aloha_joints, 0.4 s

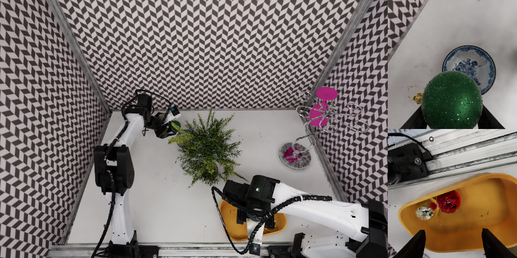R joints 63 80 63 -82 2 -106, 93 -140 123, -4 -14 -99, 20 97 -15, 69. L joints -4 122 107 -48 34 55, 500 173 137, 32 -58 -75, -91 -41 -7, 55. Camera -95 52 881, 62 2 -78, 0 -100 -2
[-0.073, 2.130, 1.861, -0.833, 0.602, 0.960, 0.59, 1.098, 1.390, 1.105, -1.433, 0.041, -1.846, 0.74]

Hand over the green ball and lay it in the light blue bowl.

[-0.079, 2.146, 1.863, -0.912, 0.610, 0.958, 0.51, 1.096, 1.399, 1.125, -1.468, 0.056, -1.863, 0.73]
